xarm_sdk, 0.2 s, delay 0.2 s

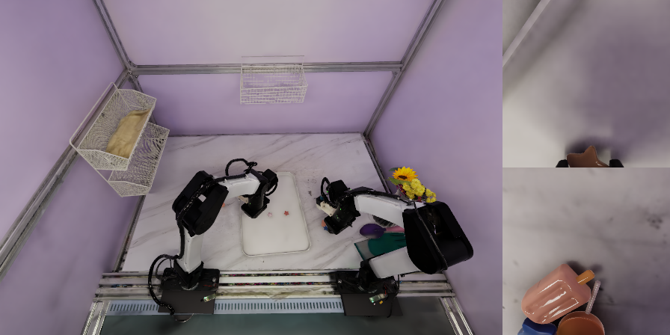R 193 -236 13, -1 0 -100, 53 -85 0, 31. L 251 78 20, -1 1 -100, 73 -68 -1, 20. Camera -154 78 861, 61 2 -79, 2 -100 -1
right.set_servo_cartesian([193.3, -236.1, 13.3, -179.9, 0.7, 32.2])
right.set_gripper_position(286)
left.set_servo_cartesian([250.5, 78.1, 20.1, -179.2, 0.2, 47.2])
left.set_gripper_position(187)

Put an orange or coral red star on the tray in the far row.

right.set_servo_cartesian([193.3, -235.9, 13.3, -179.8, 0.7, 32.2])
right.set_gripper_position(236)
left.set_servo_cartesian([250.5, 78.1, 19.4, -179.3, 0.2, 47.2])
left.set_gripper_position(313)
